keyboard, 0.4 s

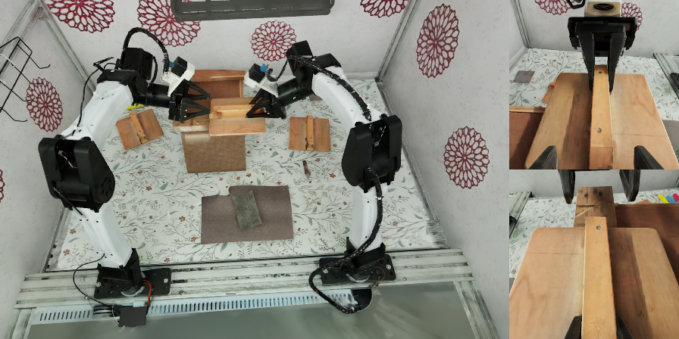R -20 612 572, -87 48 -8, -5 8 100, 19. L -144 579 572, 95 30 6, 8 -5 -100, 55. Camera 861, -2 85 53, 100 2 0

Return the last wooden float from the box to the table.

R> d10 r21 w4 e8 x19 L> a52 r20 s3 q5
